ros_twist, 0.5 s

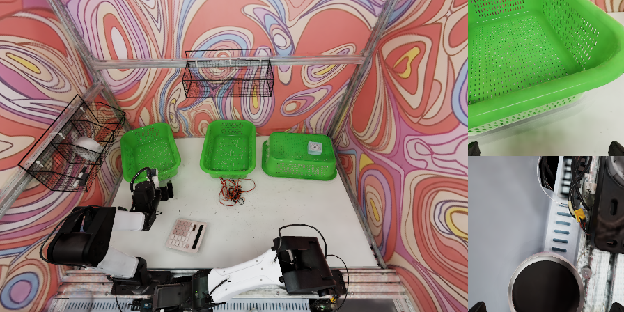R -72 151 74, -7 48 -88, 99 15 0, 88. L 376 313 83, 90 12 -42, 10 -99 -8, 91. Camera -122 -52 853, 65 3 -76, 0 -100 -3

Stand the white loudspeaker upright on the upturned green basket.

right_twist: {linear: {x: -0.001, y: 0.012, z: -0.055}, angular: {x: 0.00, y: 0.00, z: 0.00}}
right_gripper: {position: 0.087}
left_twist: {linear: {x: 0.000, y: 0.000, z: 0.000}, angular: {x: 0.00, y: 0.00, z: 0.00}}
left_gripper: {position: 0.091}
